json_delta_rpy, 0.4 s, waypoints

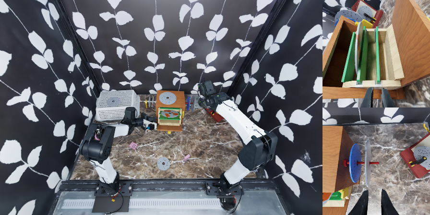R 423 -194 249, 64 -3 -77, -5 -100 0, 21. L 380 87 126, 38 -86 -33, -58 5 -81, 13. Camera -122 56 856, 64 -1 -77, -1 -100 1

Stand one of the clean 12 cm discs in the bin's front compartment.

{"right": {"position": {"x": 23.0, "y": 14.9, "z": -18.8}, "rotation": {"roll": 0.5, "pitch": -0.5, "yaw": 0.1}, "grip": 0.21}, "left": {"position": {"x": 0.4, "y": 0.2, "z": -0.2}, "rotation": {"roll": 0.1, "pitch": 0.0, "yaw": 0.1}, "grip": 0.13}}
